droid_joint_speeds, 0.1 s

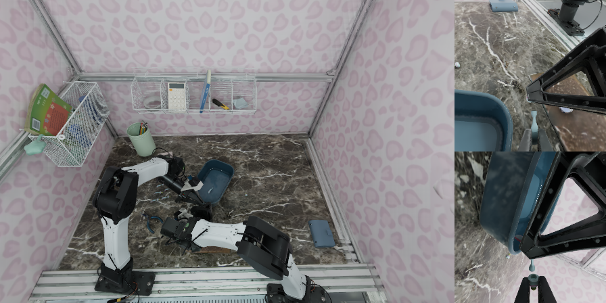R joints 72 117 81 -43 65 -26, 267 30 107, 89 -20 -42, 45 16 88, 9. L joints -15 120 82 -68 62 97, 286 68 93, -36 -82 -44, -93 32 16, 8. Camera -91 -70 877, 64 5 -76, 7 -100 0

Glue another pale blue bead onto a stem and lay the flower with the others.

[0.02, 0.11, 0.13, -0.05, 0.00, 0.04, 1.00, 0.00, 0.00, 0.00, 0.00, 0.00, 0.00, 1.00]
